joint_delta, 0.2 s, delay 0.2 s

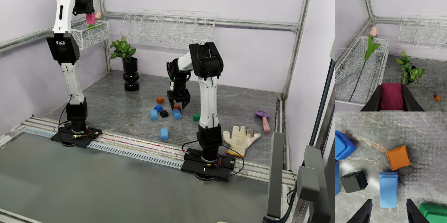R joints 39 101 68 -43 2 6, 287 -77 53, 20 12 -97, 54 -84 0, 53. L joints 21 86 130 -72 11 6, 342 399 478, 87 12 -47, 13 -99 -1, 31. Camera -901 -447 735, 82 29 -49, 33 -94 0

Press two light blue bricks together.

R499532478554498499499 L558527475580586531484
